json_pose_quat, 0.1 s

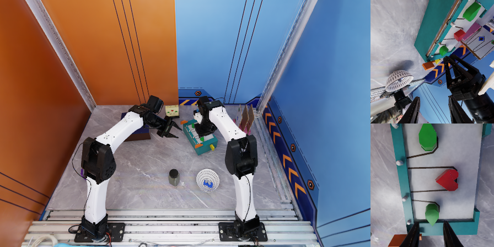R 434 -155 123, 15 9 -98, 41 -91 -2, 30. L 400 -23 185, 0 -76 -65, 70 -46 55, 37. Camera -134 -58 879, 65 0 -76, 0 -100 0
{"right": {"position": [0.434, -0.155, 0.123], "rotation": [0.027, -0.974, -0.207, -0.083], "gripper": 0.030}, "left": {"position": [0.400, -0.023, 0.185], "rotation": [0.390, 0.840, 0.342, -0.157], "gripper": 0.037}}

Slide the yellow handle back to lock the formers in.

{"right": {"position": [0.408, -0.175, 0.148], "rotation": [0.021, -0.982, -0.153, -0.106]}, "left": {"gripper": 0.038}}
